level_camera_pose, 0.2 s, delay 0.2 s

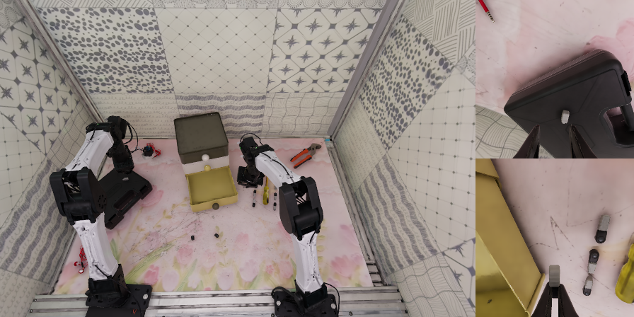R 43 838 500, -17 98 10, 98 18 -10, 8. L -446 789 546, -12 99 8, 44 12 -89, 31. Camera 908, 1 79 61, 100 -1 0
R511709375483598510598518490008 L389697387488599508544512411031

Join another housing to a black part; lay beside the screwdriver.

R514721373500600499599499485000 L386701382483598494534500406032
